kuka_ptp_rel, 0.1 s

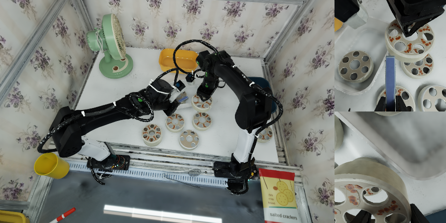R joints 24 112 102 -82 1 -34, 325 -149 140, -1 -2 -100, 86 -50 0, 43. L joints -52 79 57 -18 1 0, 251 -9 184, 47 -59 -65, -78 -63 0, 10. Camera -196 8 894, 49 3 -87, 7 -100 0

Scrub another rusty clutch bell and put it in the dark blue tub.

R: PTP_REL {A1 -0.09, A2 0.01, A3 0.01, A4 -0.03, A5 -0.15, A6 -0.23}
R: GRIP(0.0)
L: PTP_REL {A1 0.12, A2 0.02, A3 0.11, A4 -0.21, A5 0.21, A6 0.06}
L: GRIP(0.0)
